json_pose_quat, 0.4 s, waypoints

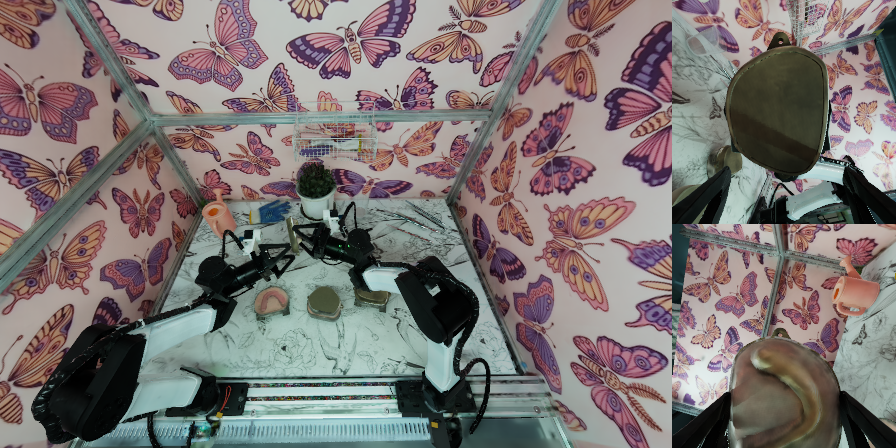R 373 63 238, 32 93 14, 23 7 -97, 89. L 314 87 234, 48 -87 7, -25 -6 97, 95. Camera -49 -48 798, 64 0 -77, -1 -100 -1
{"right": {"position": [0.373, 0.063, 0.238], "rotation": [0.729, -0.653, 0.044, -0.199], "gripper": 0.089}, "left": {"position": [0.314, 0.087, 0.234], "rotation": [0.679, 0.677, 0.088, 0.270], "gripper": 0.095}}

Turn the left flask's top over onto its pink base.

{"right": {"gripper": 0.060}, "left": {"position": [0.334, 0.081, 0.233], "rotation": [0.673, 0.681, 0.092, 0.273]}}
